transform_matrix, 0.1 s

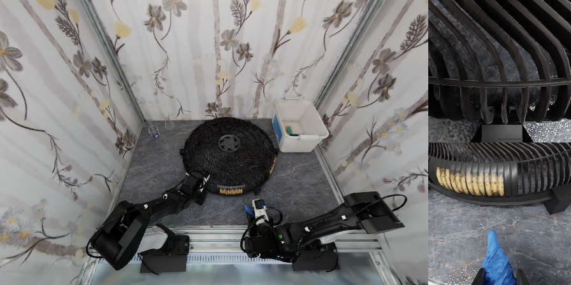R 99 -67 73, 76 26 -59, 22 -97 -13, 27. L 232 155 26, 47 -30 -83, -54 -84 0, 27. Camera -127 88 870, 62 0 -78, -3 -100 -2
right matrix: 0.605 0.223 0.764 0.099 0.029 -0.966 0.259 -0.067 0.796 -0.134 -0.590 0.073; gripper: 0.027
left matrix: 0.701 -0.541 0.466 0.232 -0.451 -0.841 -0.298 0.155 0.553 -0.002 -0.833 0.026; gripper: 0.027

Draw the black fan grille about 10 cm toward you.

right matrix: 0.588 0.224 0.777 0.102 0.023 -0.965 0.261 -0.066 0.808 -0.136 -0.573 0.077; gripper: 0.000
left matrix: 0.705 -0.579 0.409 0.199 -0.495 -0.816 -0.300 0.161 0.507 0.009 -0.862 0.016; gripper: 0.000
